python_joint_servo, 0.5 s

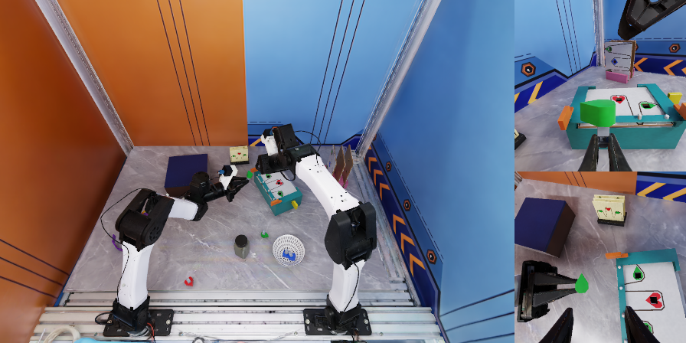R joints 22 109 104 -45 -13 6, 460 -86 222, 51 43 -74, 41 -88 -23, 47. L joints -24 125 65 56 39 5, 461 -11 130, 46 -89 -7, -89 -45 -6, 9. Camera -134 -58 879, 65 0 -76, 0 -100 0
right.servo_j([0.376, 1.905, 1.813, -0.785, -0.227, 0.104])
right.gripper.move(0.047)
left.servo_j([-0.413, 2.189, 1.143, 0.975, 0.684, 0.094])
left.gripper.move(0.009)

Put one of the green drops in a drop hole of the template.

right.servo_j([0.398, 1.988, 1.880, -0.844, -0.241, 0.114])
right.gripper.move(0.048)
left.servo_j([-0.428, 2.274, 1.219, 1.085, 0.697, 0.063])
left.gripper.move(0.000)
